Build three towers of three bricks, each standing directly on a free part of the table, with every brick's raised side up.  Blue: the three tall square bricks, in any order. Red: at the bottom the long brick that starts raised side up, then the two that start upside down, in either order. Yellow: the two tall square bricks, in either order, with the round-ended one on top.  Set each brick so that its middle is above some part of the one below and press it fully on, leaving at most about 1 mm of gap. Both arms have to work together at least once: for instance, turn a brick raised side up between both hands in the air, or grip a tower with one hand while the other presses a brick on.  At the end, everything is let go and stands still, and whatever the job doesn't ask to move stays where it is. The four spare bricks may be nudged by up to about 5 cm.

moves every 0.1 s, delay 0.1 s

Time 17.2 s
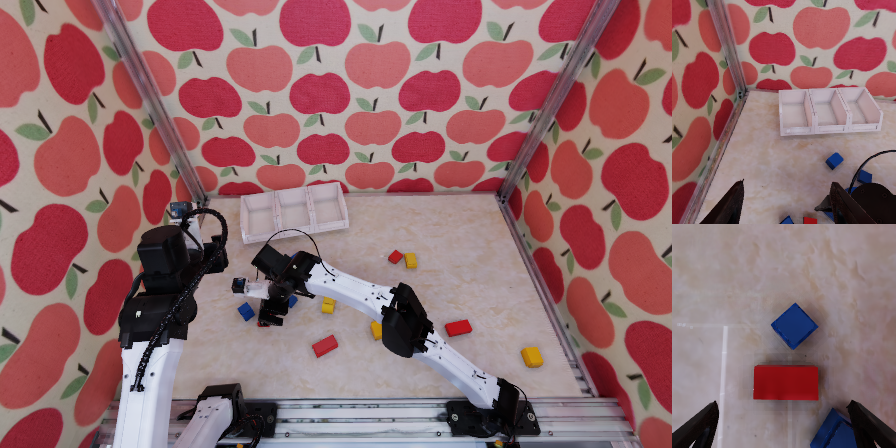C550 R444709346449586499501502600093 L426638355490544589599499512061

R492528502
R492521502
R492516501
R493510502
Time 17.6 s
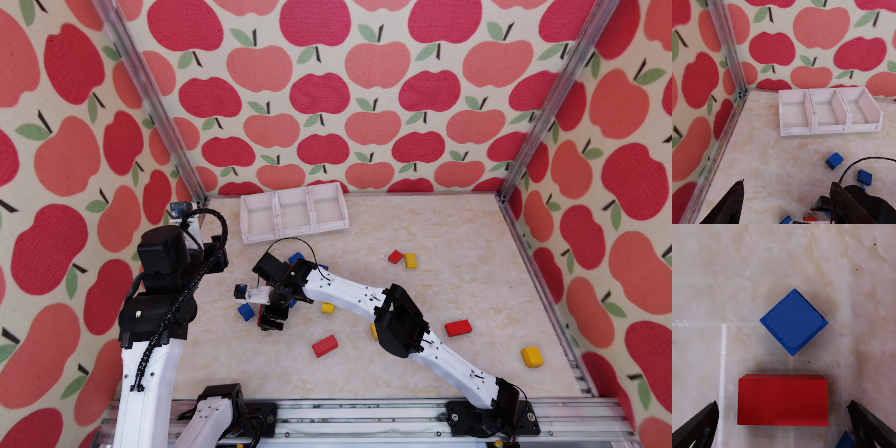C550 R443717346450587499501502600093 L426638355490544589599499512061

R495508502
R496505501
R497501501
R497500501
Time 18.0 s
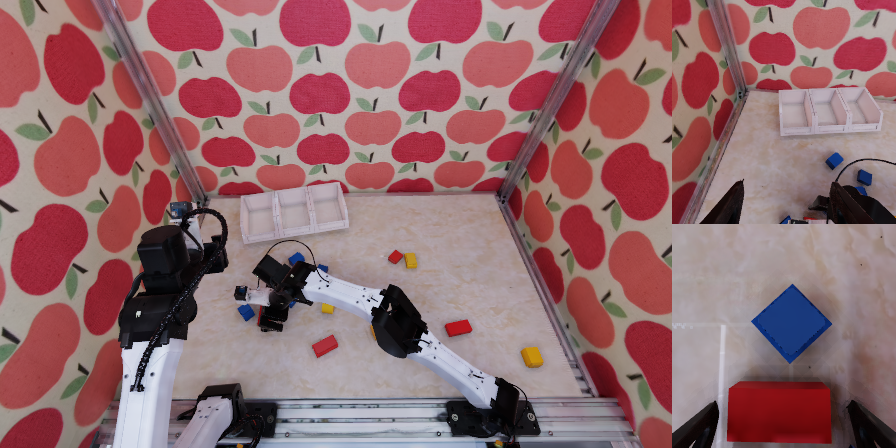C550 R442720346450586499502503600093 L426638355490544589599499512061

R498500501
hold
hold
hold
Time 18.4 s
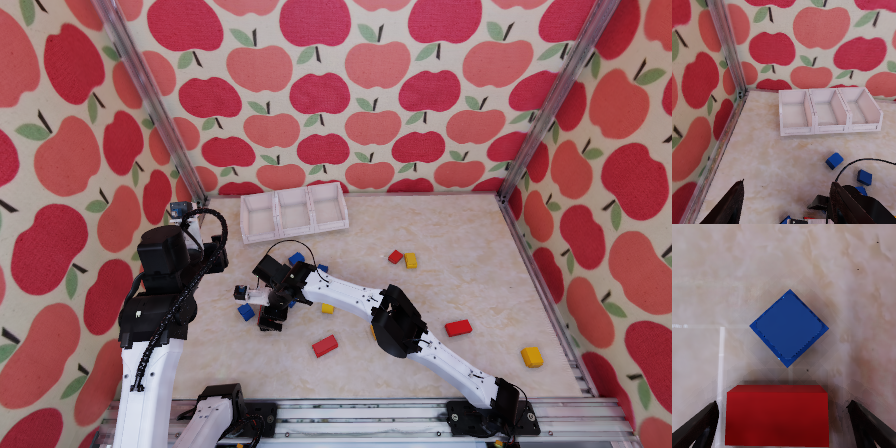C550 R442720347449586499502502600093 L426638355490544589599499512061

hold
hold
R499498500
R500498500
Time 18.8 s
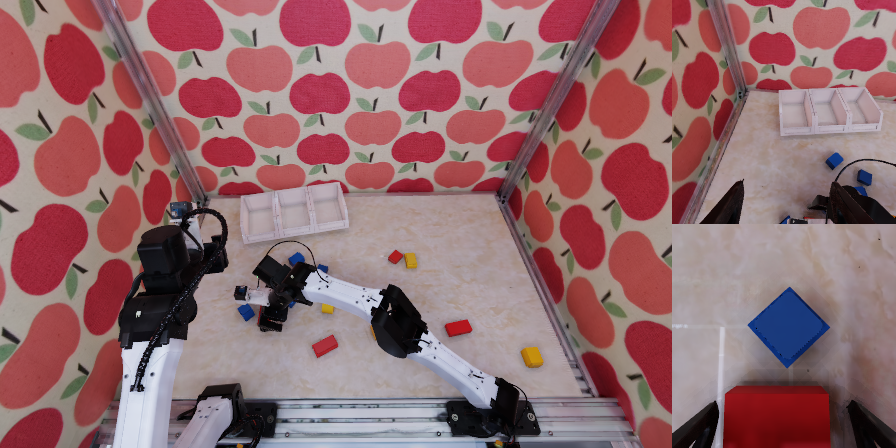C550 R442721347449586499502502600093 L426638355490544589599499512061

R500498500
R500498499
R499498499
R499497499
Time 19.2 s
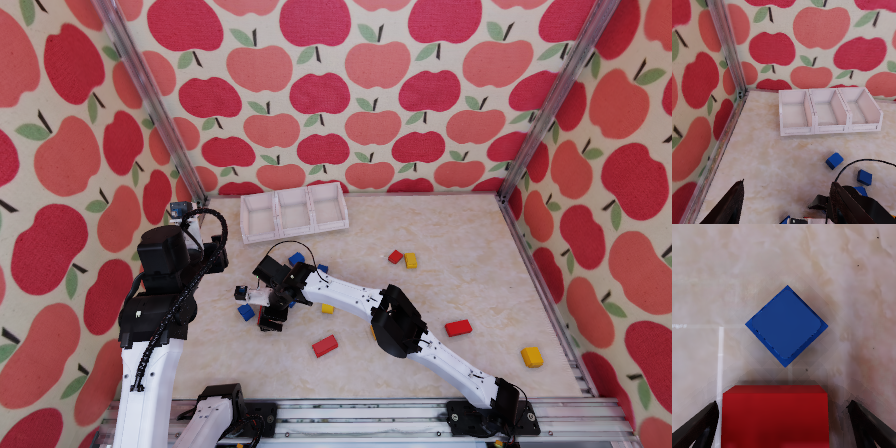C550 R442721347449586500502502600093 L426638355490544589599499512061

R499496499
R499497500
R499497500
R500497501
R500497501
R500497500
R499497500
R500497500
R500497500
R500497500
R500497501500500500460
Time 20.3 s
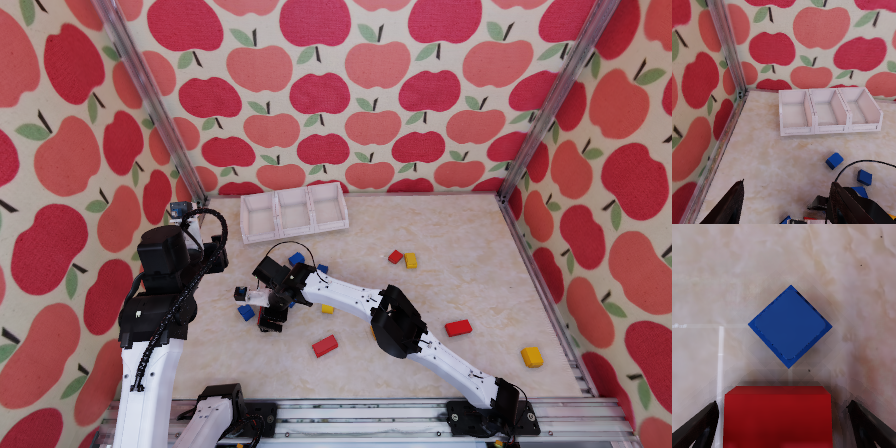C550 R442721347449586500502502600093 L426638355490544589599499512061

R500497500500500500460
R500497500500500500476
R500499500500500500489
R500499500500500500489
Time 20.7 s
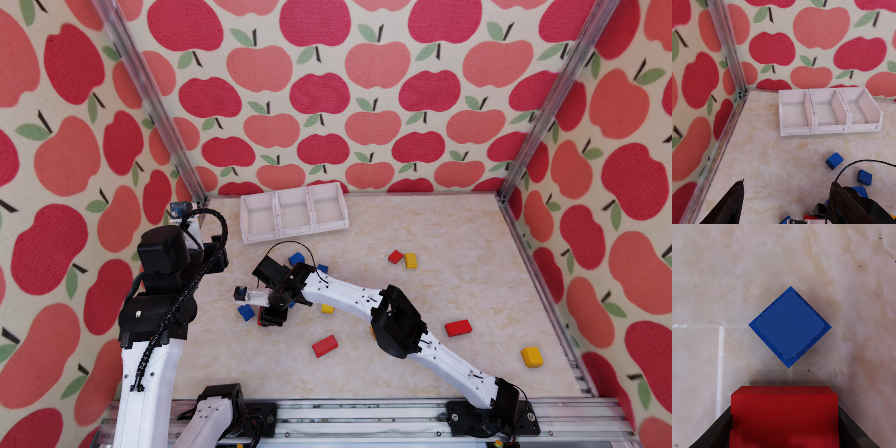C550 R442721347450586500502502600063 L426638355490544589599499512061

R499499501500500500489
R499499501
hold
R501505500
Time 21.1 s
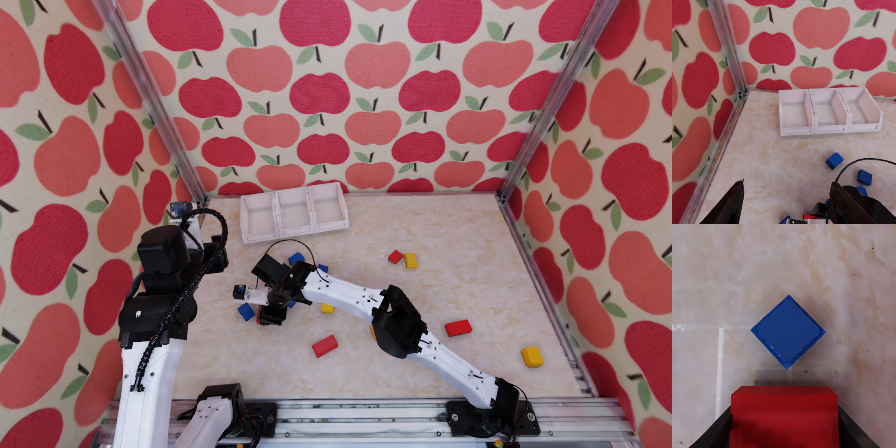C550 R441719347449586500502501600063 L426638355490544589599499512061

R502508499
R502507499
R502507499
R502507499
R502507499
R501506499
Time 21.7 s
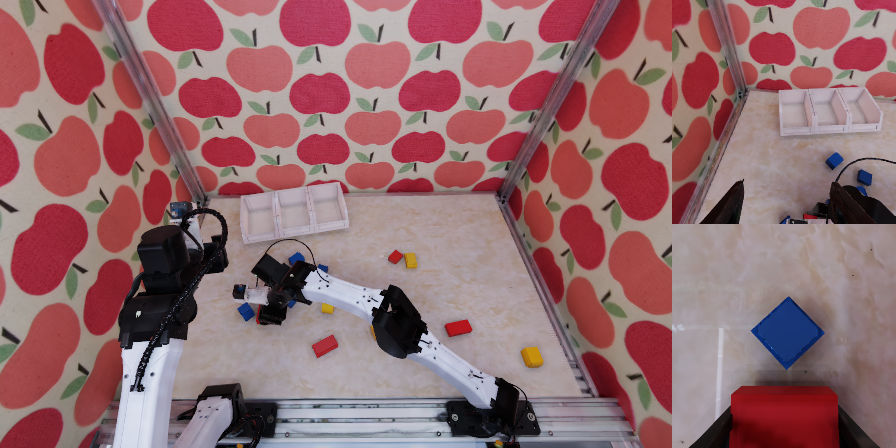C550 R442719347449586500502501600063 L426638355490544589599499512061

R501505500
R500503500
R500503500
R500503500
R500503500
R500503500
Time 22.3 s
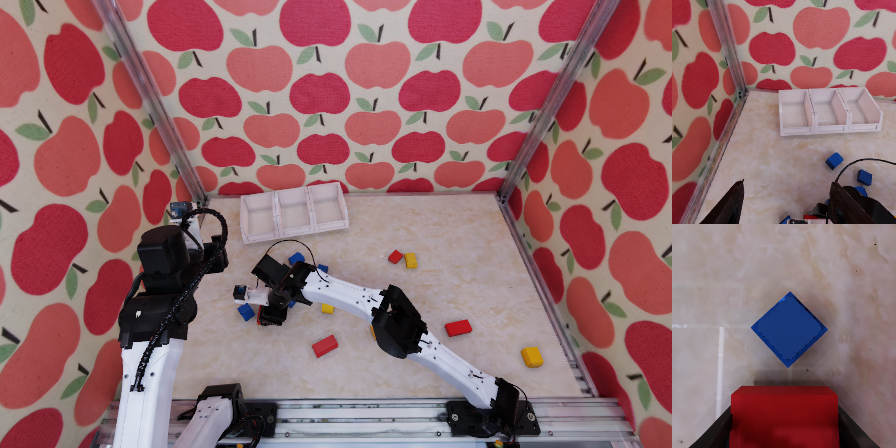C550 R442720347450586500502502600063 L426638355490544589599499512061

hold
hold
hold
hold
hold
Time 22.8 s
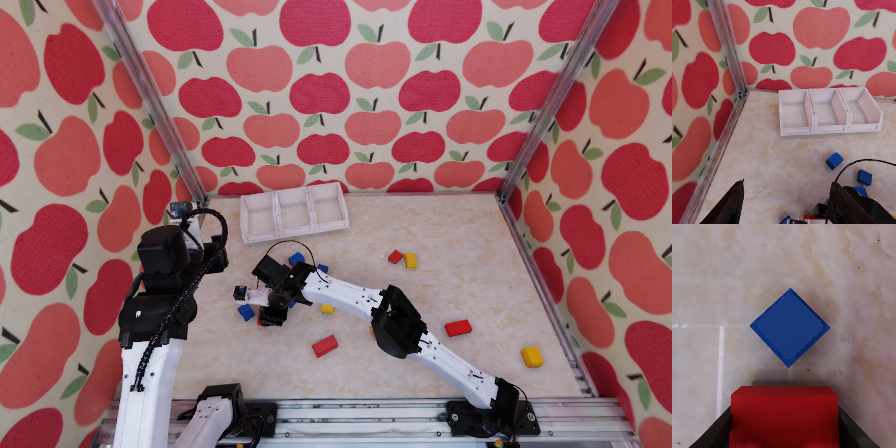C550 R442720347449586500502502600063 L426638355490544589599499512061

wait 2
R500493500
R500486500
R509470499500502500490
R519456498500504500490
R536452497500508500490
R545440499502512503490
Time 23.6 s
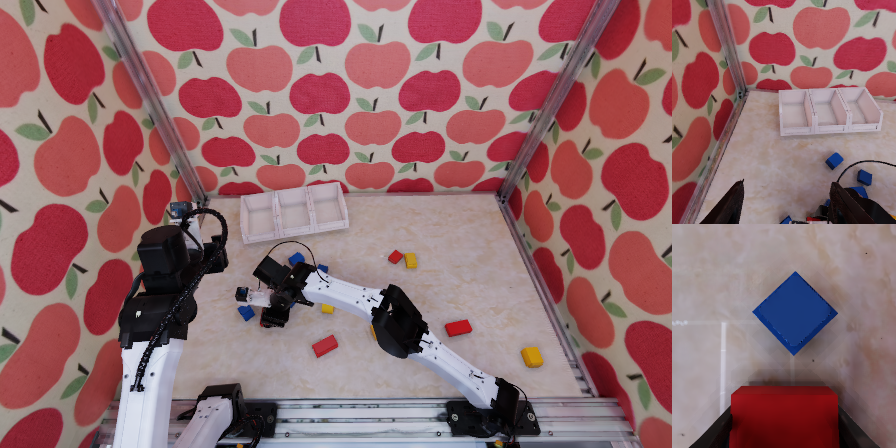C550 R446720345453588498504504600063 L426638355490544589599499512061

R550438501503515506490
R549439507506518509490
R557447510506520509490
R564454508505522508490
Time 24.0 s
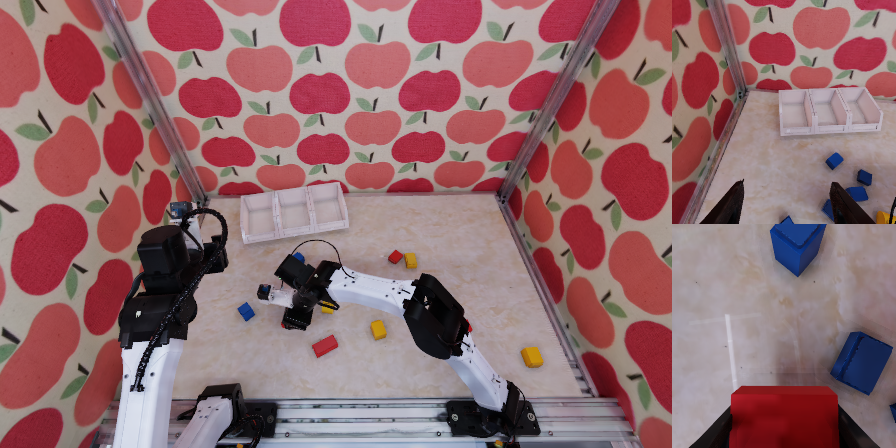C550 R467709341456590504518504598063 L426638355490544589599499512061

R568457506505523508490
R569456506505524508490
R570457505506524507490
R571459505505524507490
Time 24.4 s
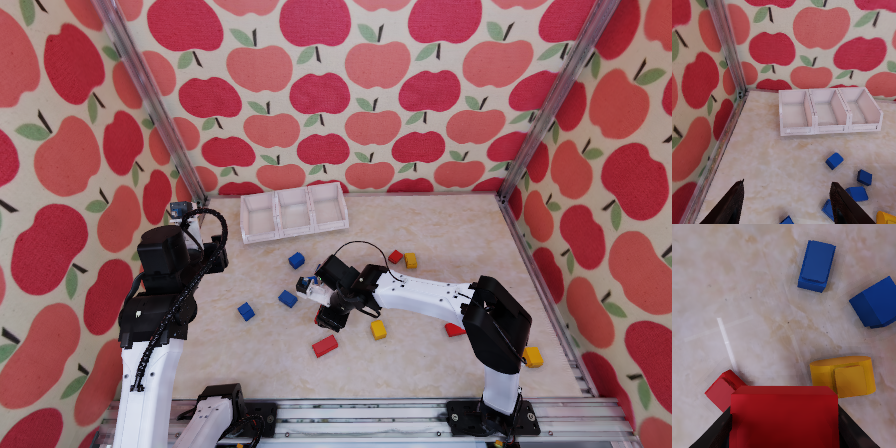C550 R492702339457589515539503592063 L426638355490544589599499512061

R574463503504523505490
R576467501504523504490
R579470498503523503490
R582474494501523501490
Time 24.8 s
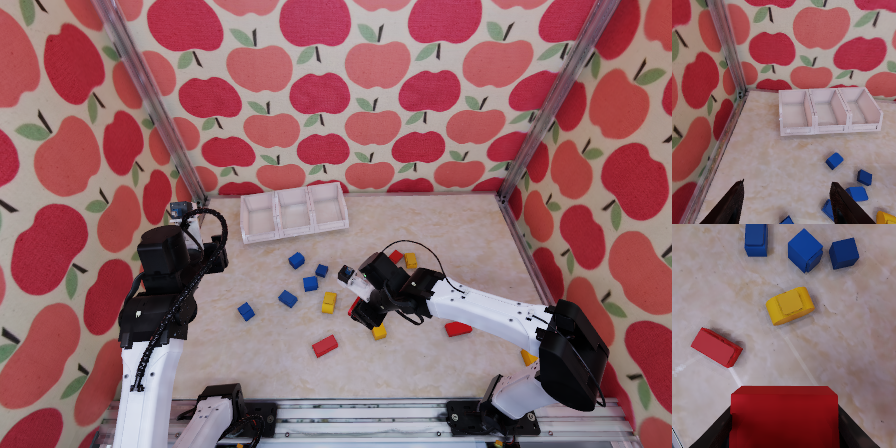C550 R515693339458586528559502581063 L426638355490544589599499512061

R584477493500523500490
R584480491500522499490
R585483488499521499490
R585484485498520499490
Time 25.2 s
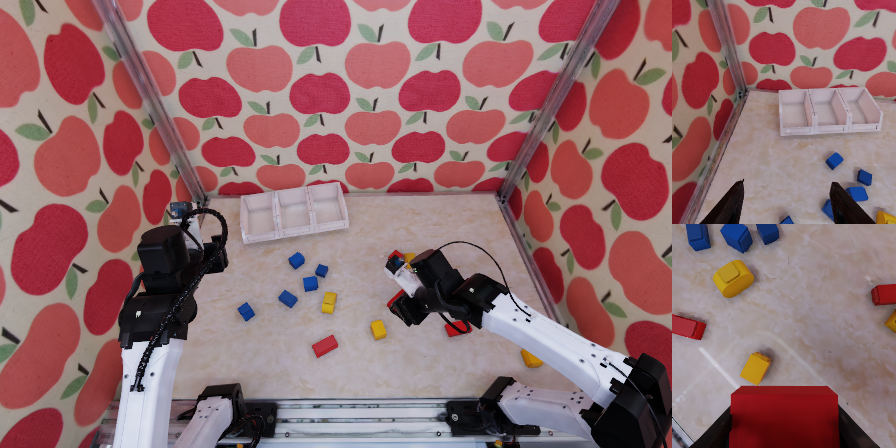C550 R541686340466585540578502562063 L426638355490544589599499512061

R584489483498519498490
R580494480497516499490
R569518478496514499490
R559537478496512500490
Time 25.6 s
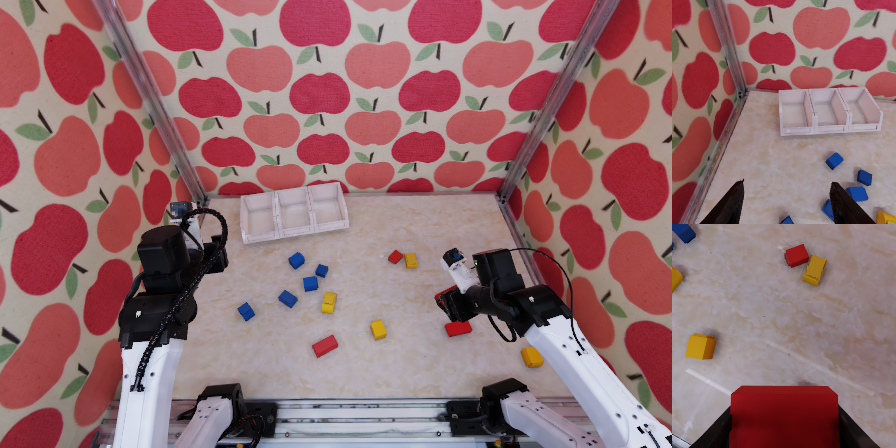C550 R567682339478585548592501540063 L426638355490544589599499512061

R533555481497510500490
R515557490500509501490
R501545501505507501490
R501533509508509500490
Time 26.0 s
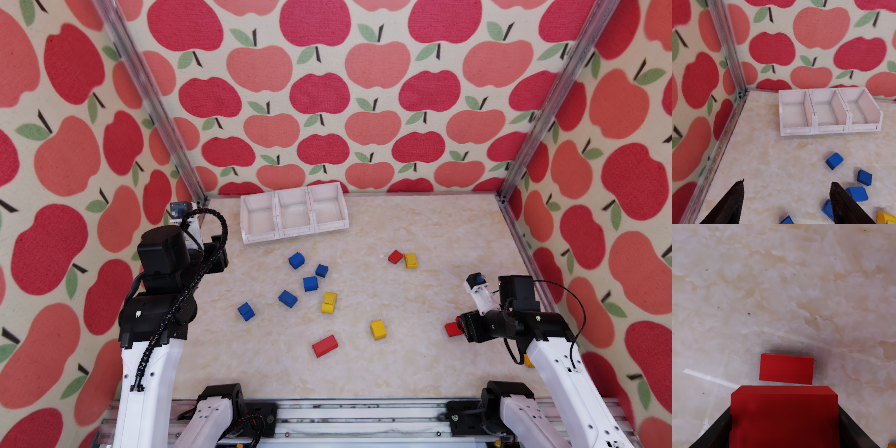C550 R580703331485590541597505526063 L426638355490544589599499512061

R502516513510508500490
R503507514510506500490
R503497513509504500490
R502494510507502500490
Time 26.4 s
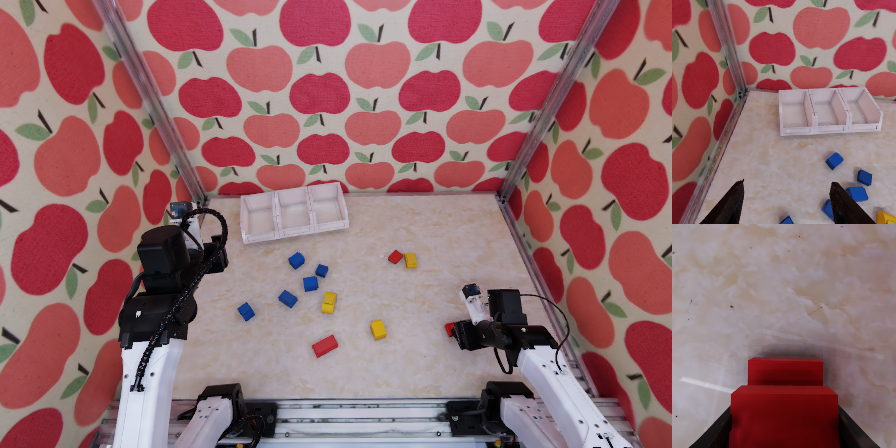C550 R580712332487589545598504520063 L426638355490544589599499512061

R502493507505502500490
R502495505504502499490
R502495503504501499490
R501495503504501500490
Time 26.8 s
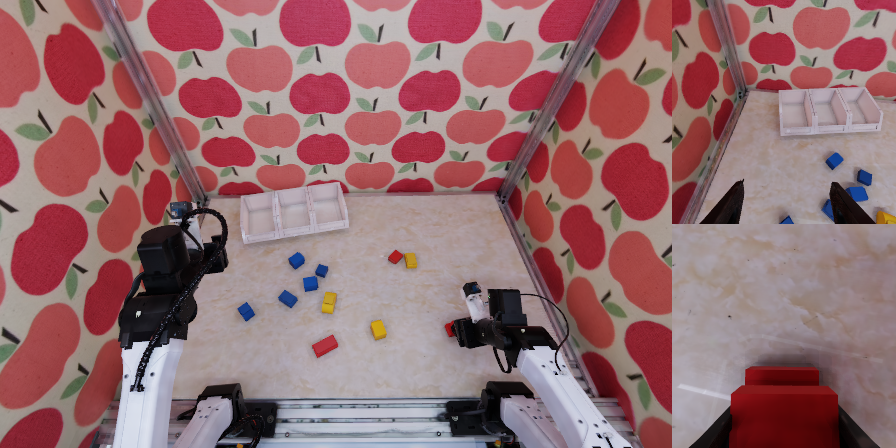C550 R580712333488588547598503519063 L426638355490544589599499512061

R500496502
R500498501
hold
hold
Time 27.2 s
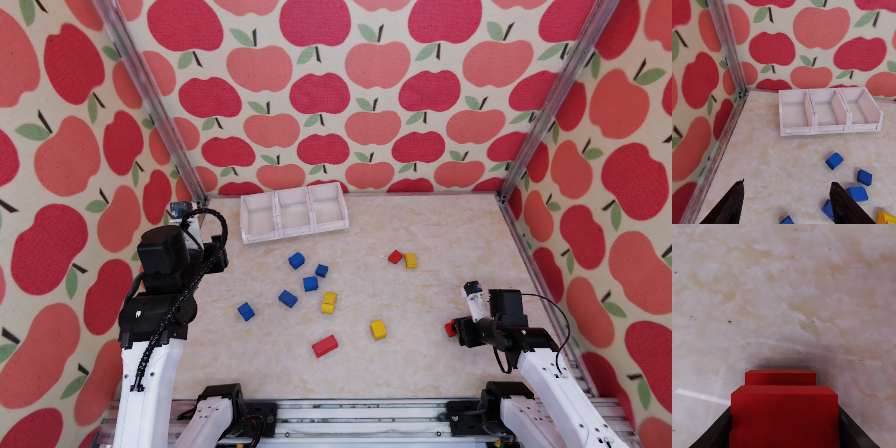C550 R580711334488586549598503519063 L426638355490544589599499512061

hold
hold
R499502501
R497504503
R496507504499500499490
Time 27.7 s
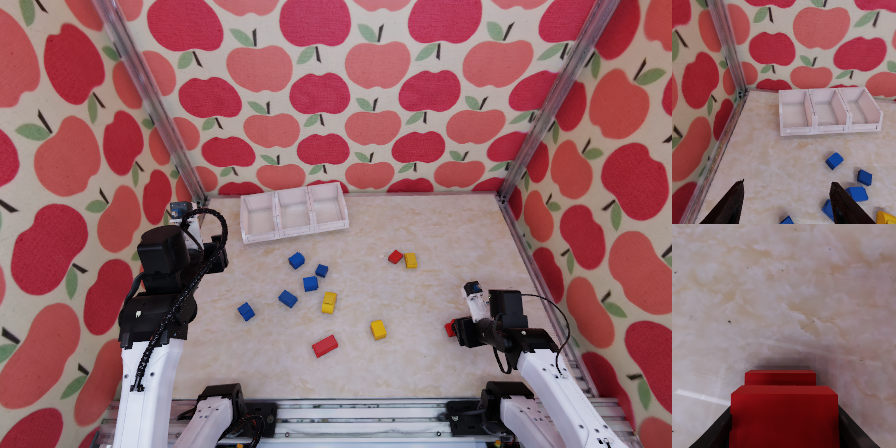C550 R580711334488586549598503519063 L426638355490544589599499512061

R495508505
R497507504
R499506502
R500502502
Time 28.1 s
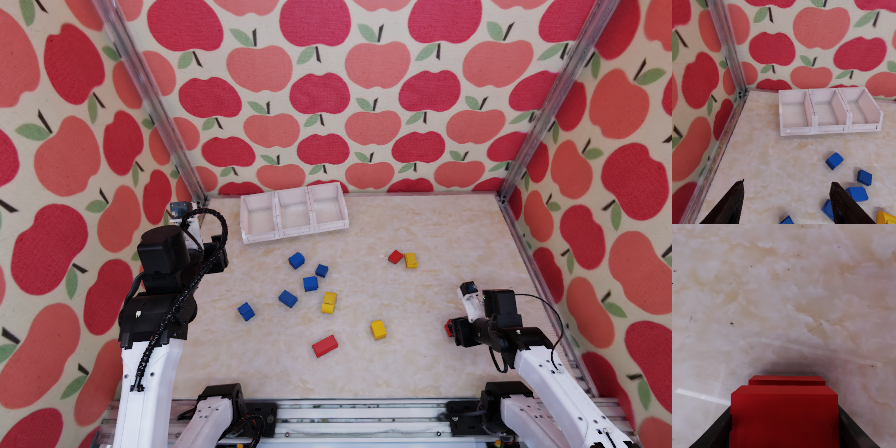C550 R579713334488587548598503519063 L426638355490544589599499512061

R500501501
hold
hold
hold
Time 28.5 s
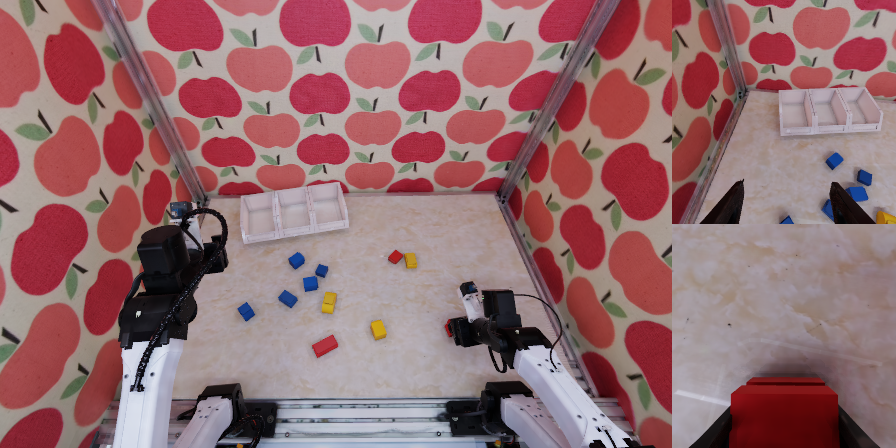C550 R579713335488587549598503519063 L426638355490544589599499512061

R500503500
R501504499
R501504499
R501503499
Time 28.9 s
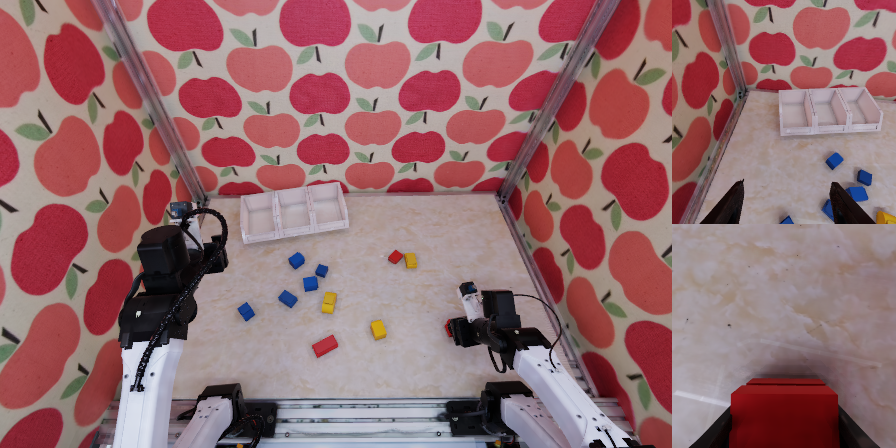C550 R579714335488587549598502519063 L426638355490544589599499512061

R501503500
R501502501
R501503500501503499490
R501503500501505499490
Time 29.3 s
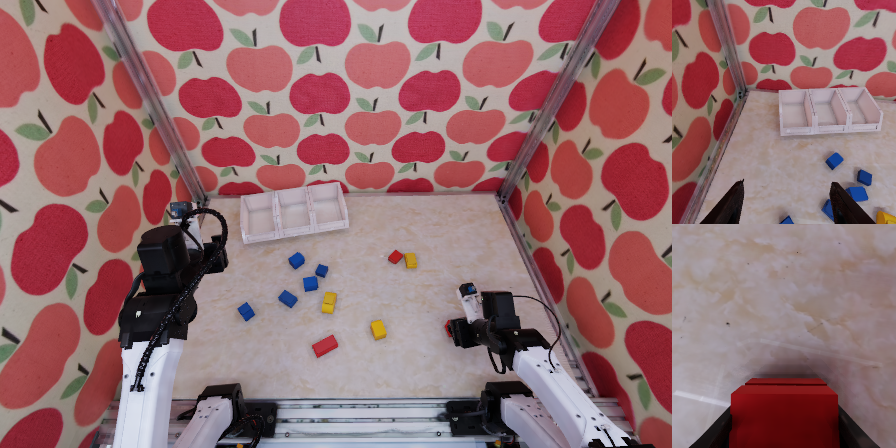C550 R579715335489586549598502519063 L426638355490544589599499512061

R502507492497501499490
R503512485492497500490
R503516480490493500490
R502518476488496499490
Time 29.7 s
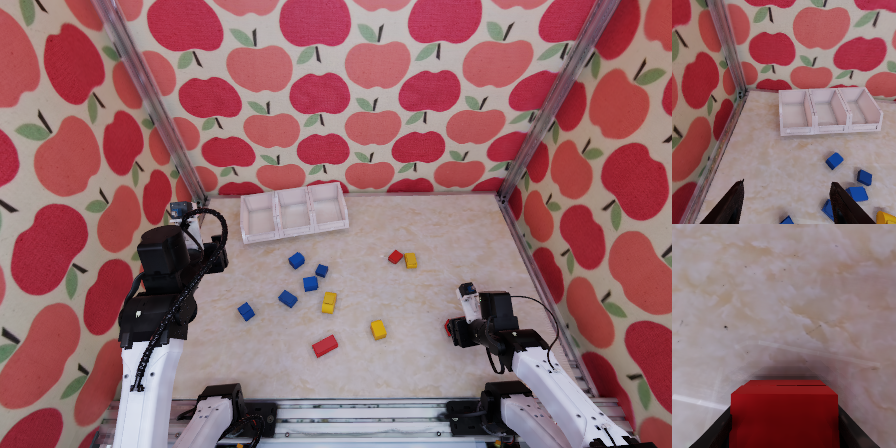C550 R579715335490586550598501518063 L426638355490544589599499512061

R501518475488499499490
R502519472487502499490
R503521471486503499490
R503522469485504499490
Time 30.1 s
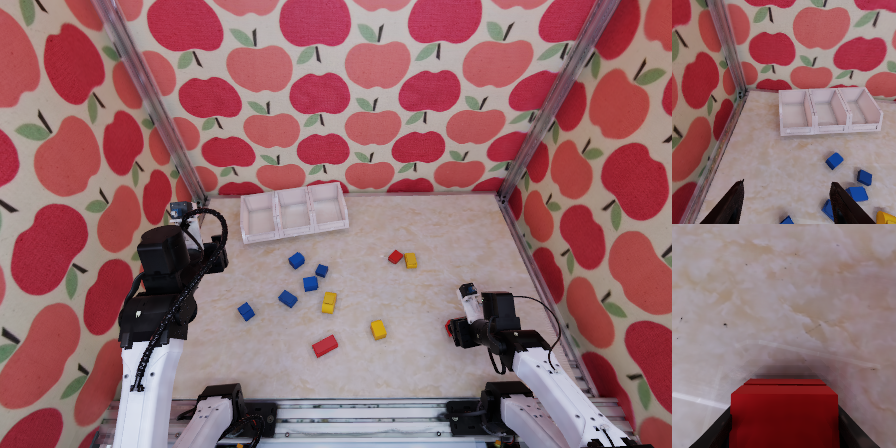C550 R579715335489586550598501519063 L426638355490544589599499512061

R503524467484505498490
R503524466484505498490
R503524466483500499490
R504524467483495500490
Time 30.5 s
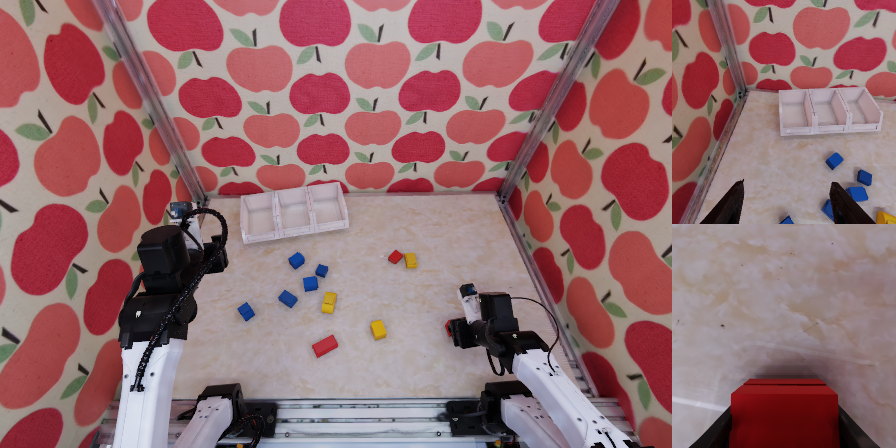C550 R579715335492586551599500516063 L426638355490544589599499512061

R503524467483496500490
R501524468483498499490
R501524468483499499490
R502524468483500499490
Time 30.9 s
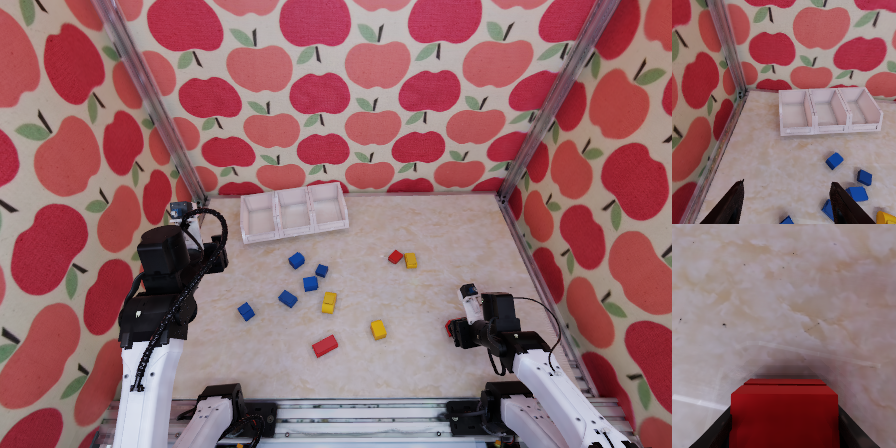C550 R579715335489586551598502518063 L426638355490544589599499512061

R502524468483500499490
R502524468483500499490
R502524468483500499490
R502524468483500499490
R502524468483500499490
R502524468483500499490
R503526468483500499490
R503528468482500498490
R503530469482501498490
R504531469482501498490
R504529469483501498490
R504528468483501499490
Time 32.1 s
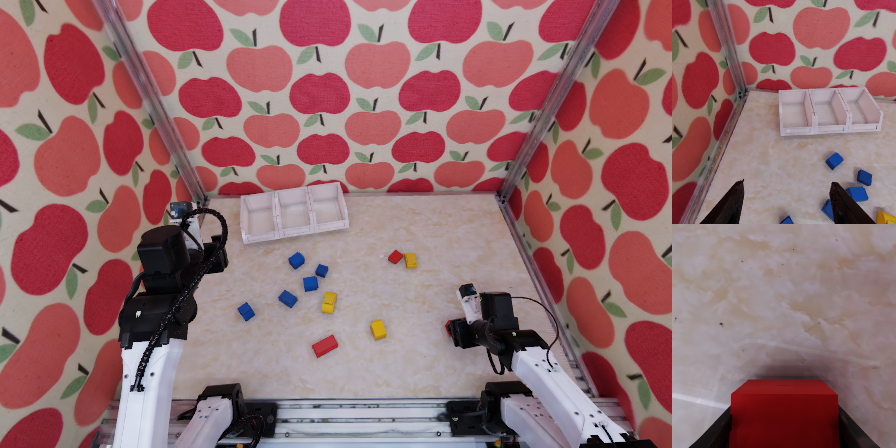C550 R579716335490586550598501518063 L426638355490544589599499512061

R504528468483501499490
R503528468483501498490
R503528467483501499490
R504528467483501499490
R504528467483501499490
R503528467483501499490
R502520475488501499490 L505503500500503499500
R502513484492501500490 L511506500500505497500
R501506492496501500490 L528516499501512492500
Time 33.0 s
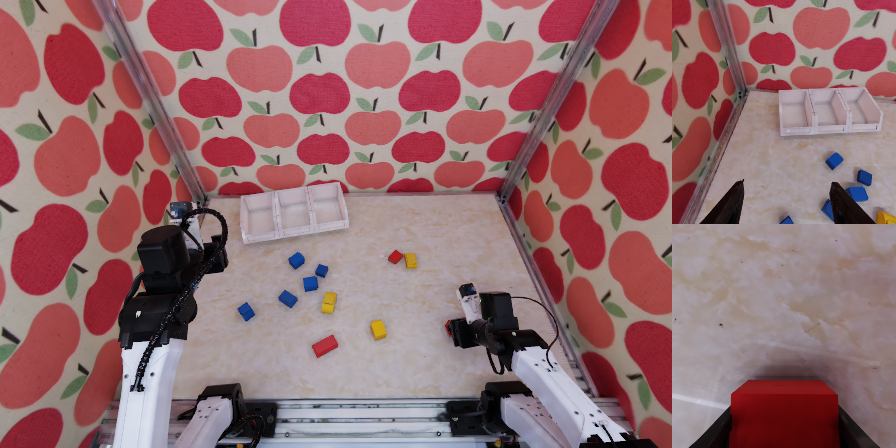C550 R579716335490586550598501518063 L426637355490544589599499511061

R501499498500501501490 L543526499501519488500
R501493498 L559534497502527483500
R501487497 L568534498503531479500
R494472500497501503490 L575533498504534477500
